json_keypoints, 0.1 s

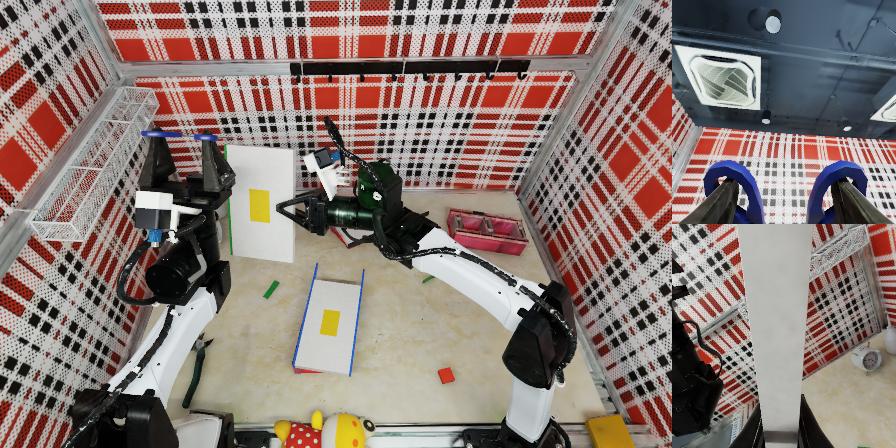R 344 154 390, 19 98 -6, 84 -19 -51, 16. L 290 266 587, 40 -5 92, -13 -99 0, 65. Camera -112 57 890, 63 0 -77, -1 -100 -1
{"right": {"points": [321.2, 36.8, 396.9, 328.5, 157.9, 399.1, 358.7, 151.1, 381.0]}, "left": {"points": [241.9, 272.4, 476.8, 284.3, 224.3, 586.7, 295.1, 308.3, 586.7]}}

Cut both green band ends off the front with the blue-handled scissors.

{"right": {"points": [321.5, 38.2, 391.8, 333.3, 158.1, 389.6, 350.1, 154.5, 379.4]}, "left": {"points": [241.9, 272.4, 476.8, 284.3, 224.0, 586.7, 295.2, 308.5, 586.7]}}
